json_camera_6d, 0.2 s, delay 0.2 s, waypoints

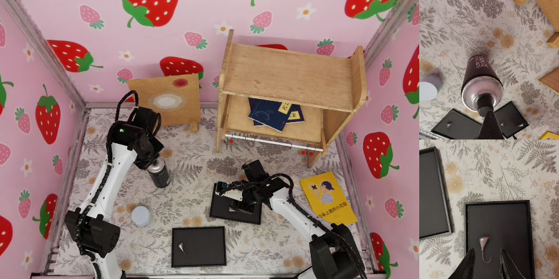R 85 221 1010, -50 35 79, 18 -85 49, 33. L -194 62 950, 5 29 95, 68 -71 18, 0. Camera 1085, 0 -47 -88
{"right": {"position": [0.085, 0.221, 1.010], "rotation": [-0.847, -0.391, -0.361, 0.185, -0.852, 0.490], "gripper": 0.033}, "left": {"position": [-0.194, 0.062, 0.950], "rotation": [-0.735, -0.635, 0.236, 0.676, -0.715, 0.181], "gripper": 0.000}}

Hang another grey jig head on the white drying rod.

{"right": {"position": [0.082, 0.243, 1.025], "rotation": [-0.958, -0.163, -0.237, 0.026, -0.870, 0.492], "gripper": 0.032}, "left": {"position": [-0.194, 0.062, 0.950], "rotation": [-0.734, -0.637, 0.235, 0.677, -0.714, 0.178], "gripper": 0.000}}
